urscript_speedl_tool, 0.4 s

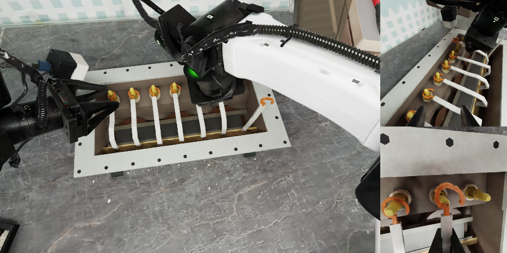R 68 463 297, 21 93 32, 96 -26 12, 9. L -155 401 245, 74 39 55, 60 -1 -80, 41. Camera 565, 1 91 42, 100 -1 0

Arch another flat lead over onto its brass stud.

speedl(in_tool([0.000, -0.001, 0.000, 0.01, 0.00, 0.00]), a=5) # right
rq_move(255) # right
speedl(in_tool([0.000, 0.000, 0.000, 0.00, 0.00, 0.00]), a=5) # left
rq_move(139) # left
